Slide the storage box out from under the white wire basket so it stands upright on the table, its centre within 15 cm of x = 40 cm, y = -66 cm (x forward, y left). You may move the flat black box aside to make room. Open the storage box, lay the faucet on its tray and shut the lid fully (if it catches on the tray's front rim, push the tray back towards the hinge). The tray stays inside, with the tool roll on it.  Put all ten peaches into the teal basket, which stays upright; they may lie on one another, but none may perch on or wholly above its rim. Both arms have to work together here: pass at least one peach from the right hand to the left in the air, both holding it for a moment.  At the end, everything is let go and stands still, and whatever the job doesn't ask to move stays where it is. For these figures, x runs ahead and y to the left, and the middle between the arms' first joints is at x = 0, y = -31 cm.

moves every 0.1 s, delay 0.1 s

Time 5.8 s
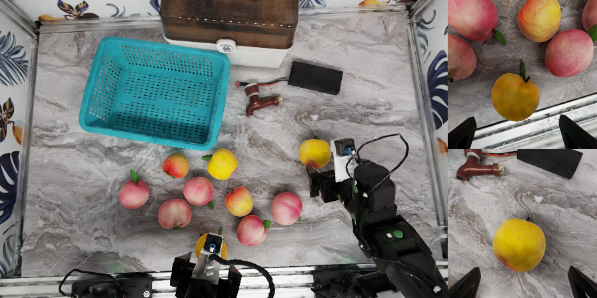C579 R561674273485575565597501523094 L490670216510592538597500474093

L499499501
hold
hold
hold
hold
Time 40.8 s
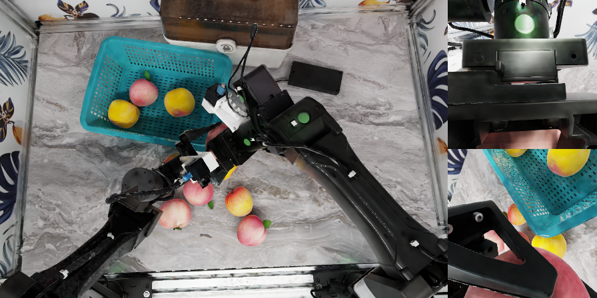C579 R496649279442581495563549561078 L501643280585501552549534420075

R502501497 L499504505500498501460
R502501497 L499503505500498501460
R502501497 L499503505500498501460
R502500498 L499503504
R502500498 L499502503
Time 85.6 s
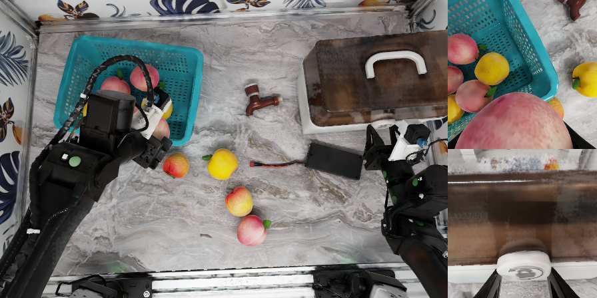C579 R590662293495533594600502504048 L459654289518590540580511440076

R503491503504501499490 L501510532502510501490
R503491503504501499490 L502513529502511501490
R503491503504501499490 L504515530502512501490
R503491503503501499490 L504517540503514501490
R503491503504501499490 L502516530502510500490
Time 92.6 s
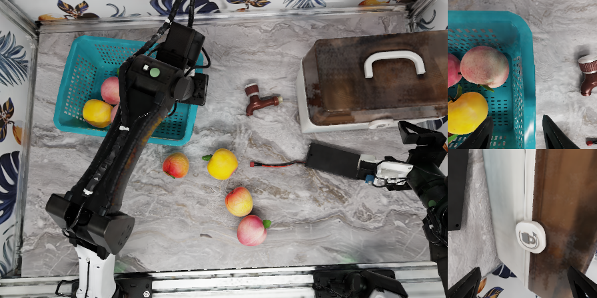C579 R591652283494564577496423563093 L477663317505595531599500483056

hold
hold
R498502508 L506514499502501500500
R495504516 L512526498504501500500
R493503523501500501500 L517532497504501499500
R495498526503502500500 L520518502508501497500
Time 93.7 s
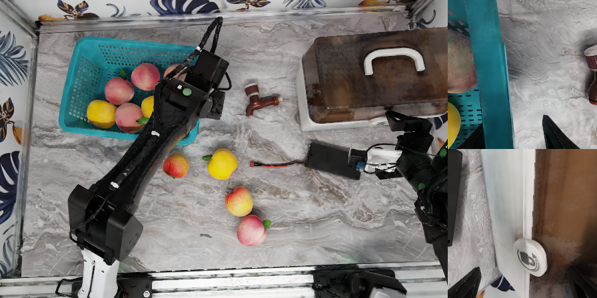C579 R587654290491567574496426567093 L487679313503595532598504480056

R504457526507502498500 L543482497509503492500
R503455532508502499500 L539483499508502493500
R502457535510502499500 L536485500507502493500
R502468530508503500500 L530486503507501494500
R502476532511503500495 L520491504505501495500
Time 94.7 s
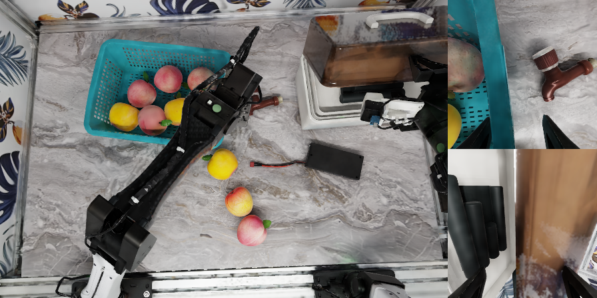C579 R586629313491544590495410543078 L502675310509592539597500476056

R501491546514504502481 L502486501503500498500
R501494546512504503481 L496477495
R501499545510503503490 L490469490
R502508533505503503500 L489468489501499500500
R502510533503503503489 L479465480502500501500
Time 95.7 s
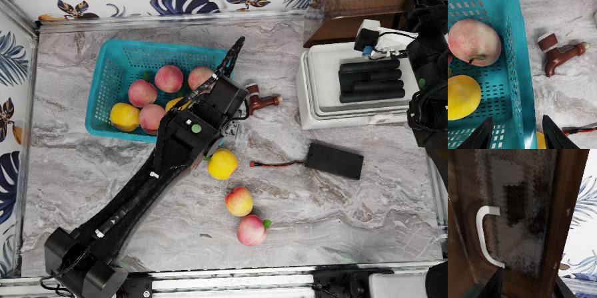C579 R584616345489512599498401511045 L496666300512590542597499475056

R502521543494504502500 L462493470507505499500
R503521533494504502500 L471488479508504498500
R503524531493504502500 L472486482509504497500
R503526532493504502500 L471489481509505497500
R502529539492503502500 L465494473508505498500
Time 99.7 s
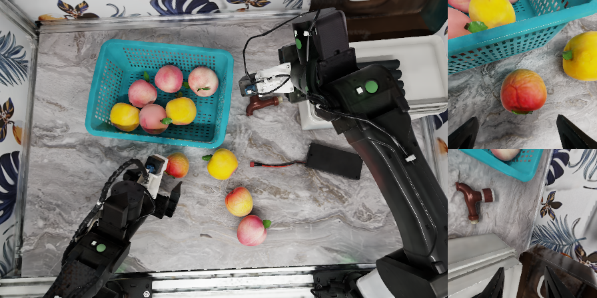C579 R529635320486580558478441577043 L460678265528575560590502456088

R495548484481501495500
R496548486482500495500
R496545487483500496500
R496539489485500497500
R496532490488500498500
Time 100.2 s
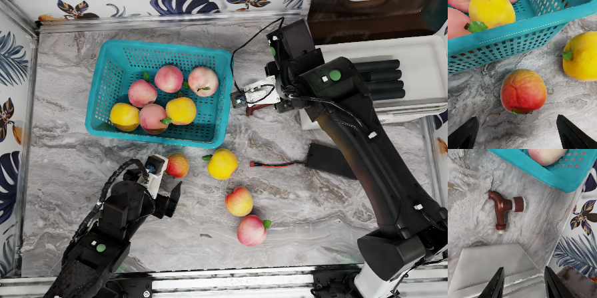C579 R527652317491591540474459588043 L460678265528575560590502456088

R497526491490499498500
R498522492491499498500
R498520492492499498500
R499518493493499498500
R499517493493499498500
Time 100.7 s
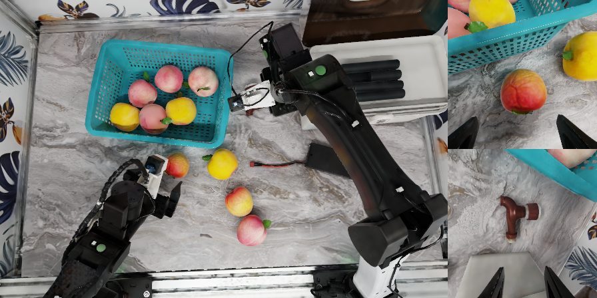C579 R526659315492595531472468591043 L460678265528575560590502456088

R500516493493499498500
R500517493493499498500
R500517493493499497500
R501513493494500498500
R501510494495500498500
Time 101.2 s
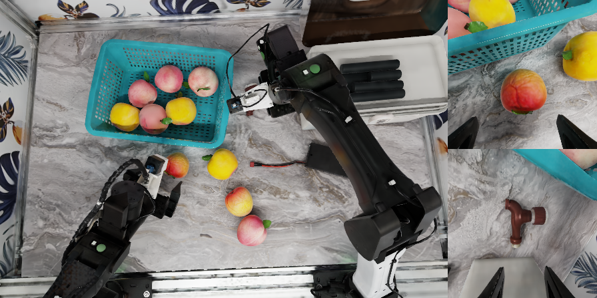C579 R526663315492596527472472592043 L460678265528575560590502456088

R501508494496500498500
R501507494497500498500
R501507494497500498500
R501507494497500498500
R501507494497500498500
R501507495497500498500
R501506496497500498500
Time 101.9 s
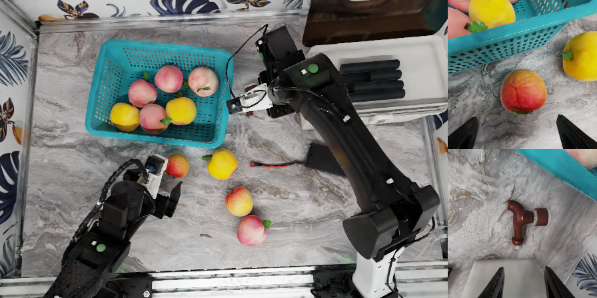C579 R526664314493596526471473592042 L460678265528575560590502456088

R502505498
R502502499
R501498501
R501496502
R501496502
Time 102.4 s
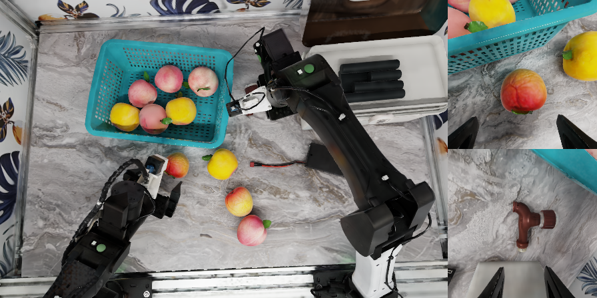C579 R526666313494597523471477593042 L460678265528575560590502456088

R501496502
R500496502
R500496502
R500497502
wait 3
R504509500496499503500 L504509507
R508518500491497506500 L508518515
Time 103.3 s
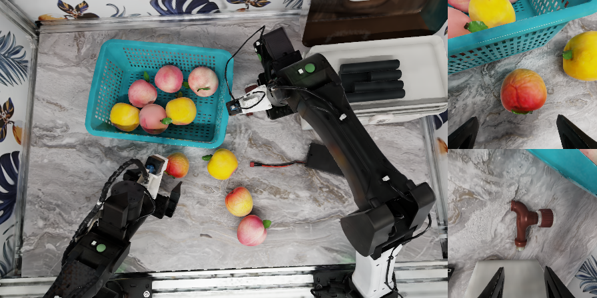C579 R526666314494597524471476593042 L460678265528575560590502456088

R507531505487496508500 L512524521
R507543509485496508500 L515522526
R502543508486495508500 L516510527506500497500
R494543505489495506500 L518506531507500496500
R489540506493496505500 L520504535508499496500
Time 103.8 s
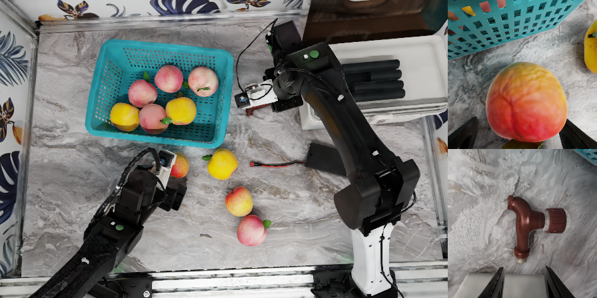C579 R529678319489599511472486595042 L462691268526580554590501456088

R488527503497496504500 L518499532508499496500
R489527502498497503500 L513494524507499496486
R490528501499497503500 L508494513505499497486
R491525499499497503500 L506494510504499498460
R493524496497497502500 L506494510504499498460
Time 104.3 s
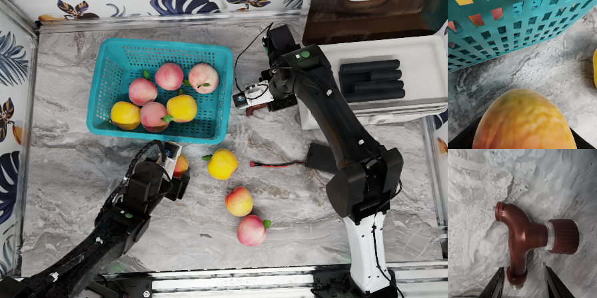C579 R528686321487599509471487595042 L465693274527577557590501456070

R494517496497498502500 L506494509504499498460
R494511497498498503500 L505494509503500498460
R494509496498498503500 L504494507503500499460
R494509496498498502500 L503494506502500499460
R496508495498498502500 L498485495
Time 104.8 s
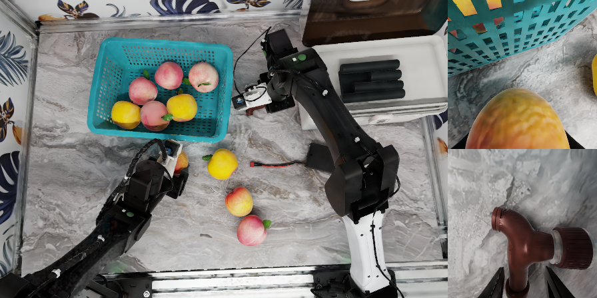C579 R527690321486599508471488595042 L466692276528575559590501456063

R497507496 L491477482
R499505497 L490480480
R499501499500499500474 L485478476
R500500500500500500474 L481484472494500503490
R501500500500500499486 L477486469492500504490
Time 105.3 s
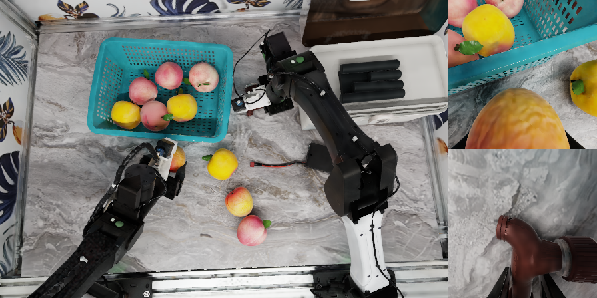C579 R526692320484598507469489594027 L465680275531570565590501456063

R501500500500500499478 L477480477493501504490
R501500500500500500478 L475479487492501504490
R501500500500500500478 L477479493492502504490
R501483493 L480473499494504503490
R501465486 L482472500494505503490
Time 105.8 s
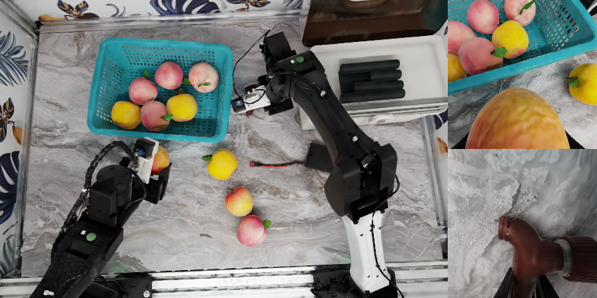C579 R526692320484598507469489594022 L457668274527571565592501460063

R501453480 L488483496494505503490
R502441475 L494495491494505502490
R501430477503500501490 L499507485494505502490
R501435486505501501490 L499509486494504502490
R502436485505502501490 L500506488496504501490
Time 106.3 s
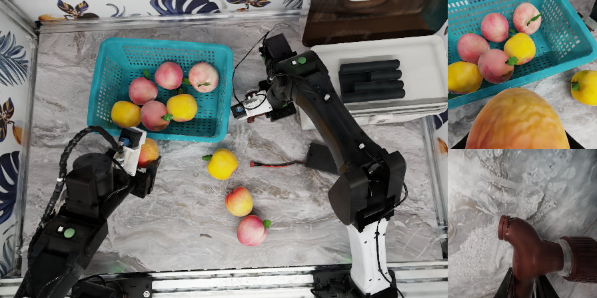C579 R526684312486599502467494594022 L454660276527572563591502459063

R503441483504502501490 L499505490496503501490
R503441482505502501490 L499503492497503501490
R503441484506502501490 L499502494
R503444486506502501490 L499500497
R504452487505502501490
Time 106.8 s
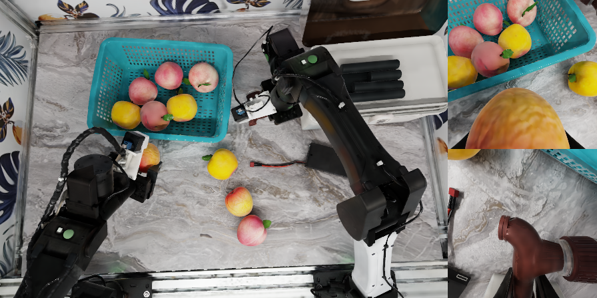C579 R526671307485599502467493594022 L454662274528575560590501456063

R504458489504503501490
R504460492505503501490
R503459494507502502490
R502457496508502502490
R501456496508502502490
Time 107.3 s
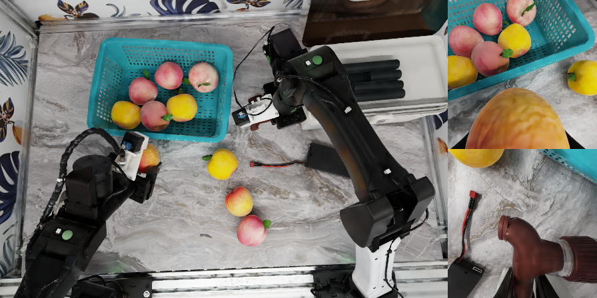C579 R527667303486599499467496594022 L454662273528575559590501456063

R502458495507502502490
R502460496507502502490
R503462498508502502490
R502463500508502502490
R502464501508502502490
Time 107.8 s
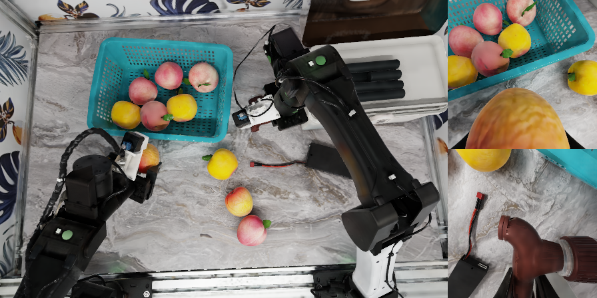C579 R527664301487599499467496594022 L454662273528575559590501456063

R502466501508502502490
R502467501508502502490
R502469501508502502490
R501471501507502502490
R501478501506501501490
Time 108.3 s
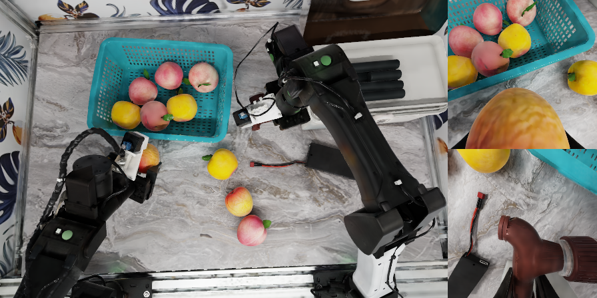C579 R527659301486599502468493594022 L454662273528575559590501456063

R500489501503501501490
hold
R500506500
R500507501
R500507501
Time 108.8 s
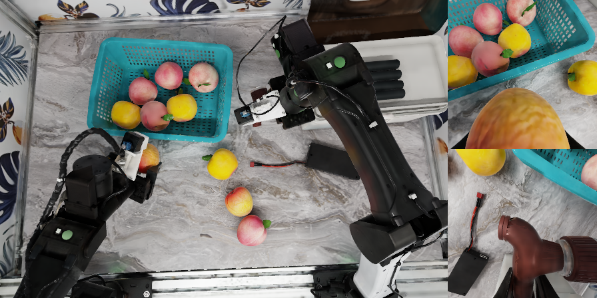C579 R527653301484598508469488594022 L454662273528575559590501456063

R500506501
R500506501
R500506501
R500506501
R500506501
R500506500
R500506500
R500505500
R500504500
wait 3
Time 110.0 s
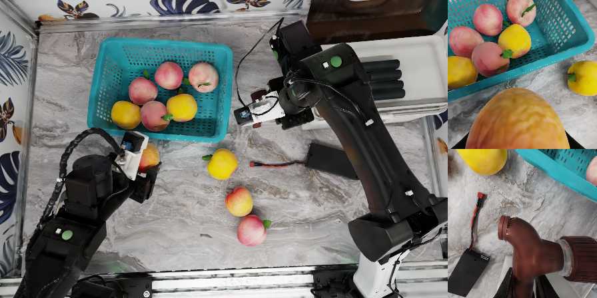C579 R527655301485599506469490595022 L454662273528575560590501456063

hold
L497497514500498500490
L494494528499495500490
L493490536500494500490
R504491496501504500490 L494486541501494500490
R508482492501508500490 L493487542501494499490
R512474489502512501490 L492489545500493499490
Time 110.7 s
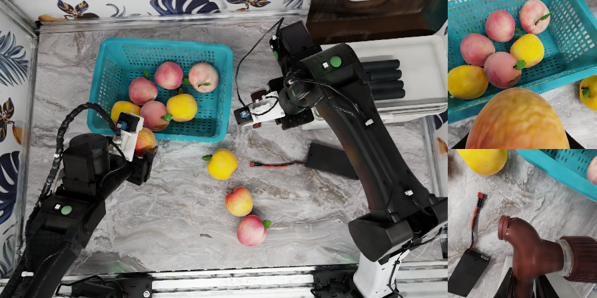C579 R527656301485599505470490595022 L451661284525576560592501461063

R517464489504515501490 L491494545499492500490
R521457488506517501490 L492496544499492500490
R525454489506519501490 L492499543498492500490
R529461493505520501490 L490502542498492500490
R531469497504521501490 L489504542497492500490
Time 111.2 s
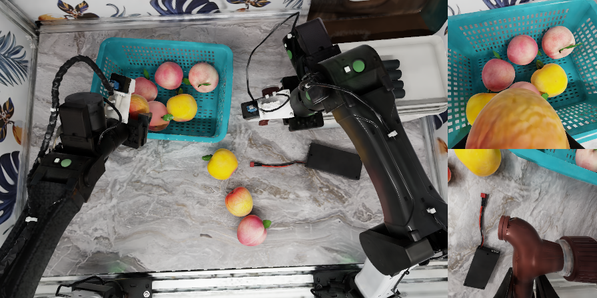C579 R532647299485598510487488598022 L447659303519576562595501470063

R532474501505521501490 L489506541497492500490
R533478507506521501490 L490507541496491500490
R534479510506520501490 L490507540496491500490
R535481513506520501490 L490508539496491500490
R536483517507520500490 L490514537496492500490
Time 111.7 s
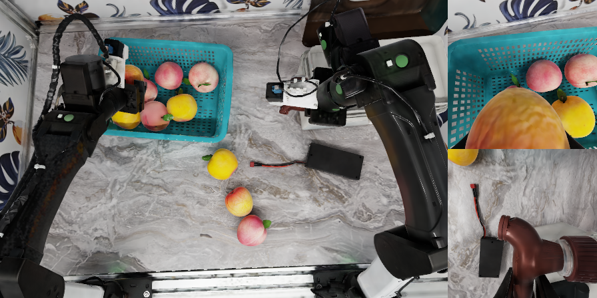C579 R545644301488598513512488599022 L443661322513576563598501479063

R537482520508520500490 L490520535495492501490
R533483521508519500490 L492523530495493501490
R535486523508519501490 L494529525495495501490
R538491524507520501490 L496533520496496500490
R535495523506518500490 L496531516497496500490
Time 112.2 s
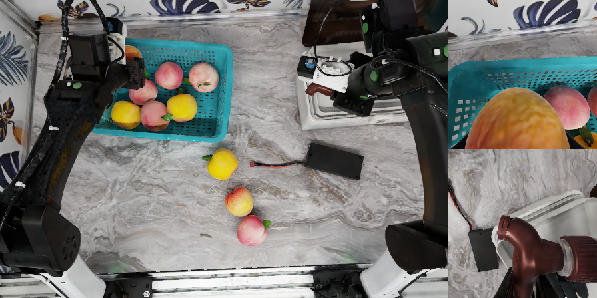C579 R559641307491597521536484592022 L440668336508578562599501487063

R538495524507519500490 L498531514498497500490
R539493524509519500490 L499528515
R538491524510518500490 L500523516
R542490524511518499490 L501514513
R544491525511518499490 L500506509
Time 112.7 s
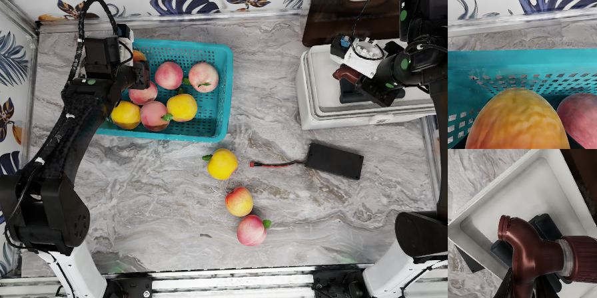C579 R573642313496597525556482581022 L439681340507580559599500489063

R545491525512518499490 L500499507
R547490525513518499490 L500499506502499500514
R548489525513518499490 L500499505501499500509
R548490525513517499490 L500499505501499500508
R534491522511513498490 L500501503
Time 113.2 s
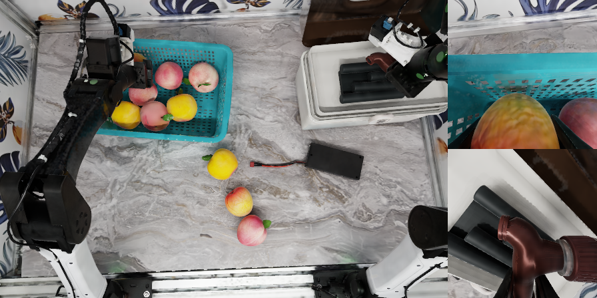C579 R591642318501595532573477565022 L439681341506579561599500489072

R534494522510512498490 L499492494
R537495522510513498490 L498482485
R538495523510513498490 L498475481
R532501519507511498490 L501465471
R524505516504508498490 L504455465
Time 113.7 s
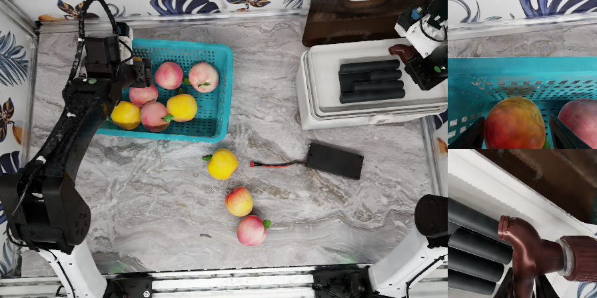C579 R603645323506594535582476552022 L439679341506579561599501490072

R515508514502504499490 L506451461498500500500
R509502513503502499490 L505463469
R507504509502502499490 L513476465496500500500
R506504507501501499490 L521489457493501501500
R506508507499501499490 L526493449491501501500
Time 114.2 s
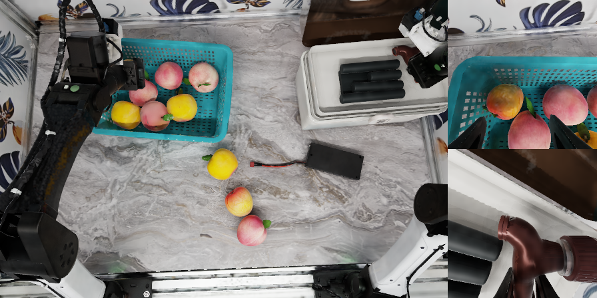C579 R607651325506595532584478549022 L440665332505578562600500491072

R506507507 L520489460494501501500
R506503506 L518485461495500501500
R506497503 L518486459495499501500
R506497504 L522490451493499501500
R505497504 L519492459494499501500
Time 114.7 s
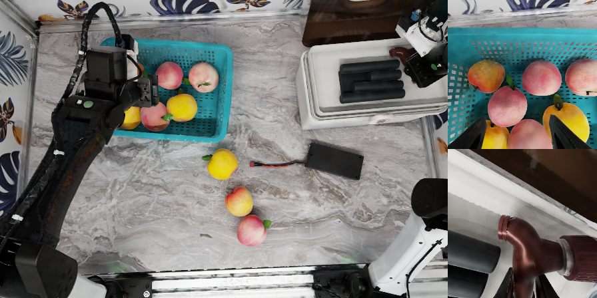C579 R607654326506595530584479550022 L449663320505582557600500490072

R505497504502501499517 L518491459494499501500
R505497503502501499517 L516492458494498501500
R505497503502501499515 L519493451493498502500
R503500501 L516493458494499501500
R501490500503500499500 L516493458494499501500
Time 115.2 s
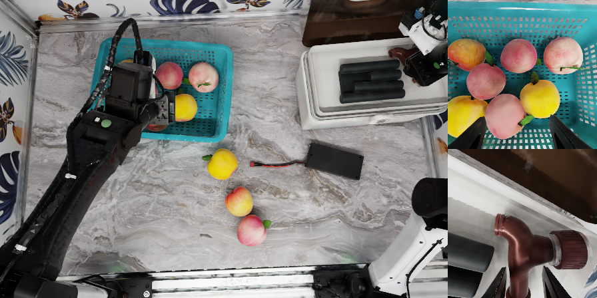C579 R608653327507595531585478548038 L460661309505585553599500490072

R499480498505500498500 L514495457493498502500
R498471497508500498500 L517497450492498503500
R498471496507500498500 L513497458494499502500
R494465491511502499500 L512498457494499502521
R491463486512504501500 L510498456493498502521
